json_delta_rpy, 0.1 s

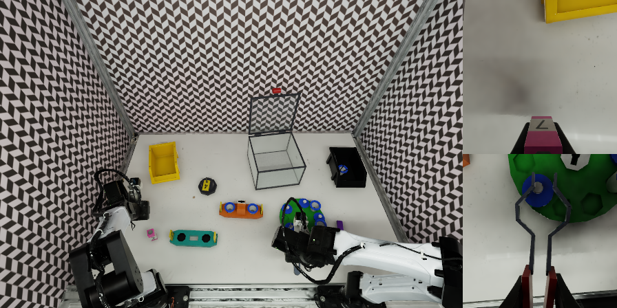R 127 -145 82, 32 -4 -95, -7 -100 2, 27. L 285 410 66, 50 4 -87, 6 -100 -1, 23. Camera -117 62 886, 63 1 -77, 0 -100 -1

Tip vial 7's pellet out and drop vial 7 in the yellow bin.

{"left": {"position": {"x": 6.8, "y": -3.1, "z": 1.4}, "rotation": {"roll": -0.2, "pitch": -0.1, "yaw": -4.0}, "grip": 0.18}}
